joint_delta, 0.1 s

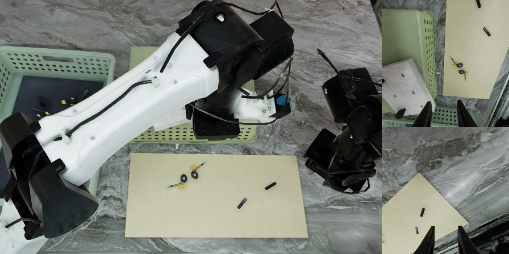R joints 9 76 51 -65 0 50, 202 -273 93, 0 0 -100, -66 -75 0, 30. L joints -55 134 143 -94 -2 34, 268 -62 171, 7 -3 -100, -100 -3 -7, 31. Camera 4 9 712, 43 -6 -90, -3 -100 6

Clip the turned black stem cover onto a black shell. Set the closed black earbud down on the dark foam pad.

R565502476526500581501 L545490504497490691501
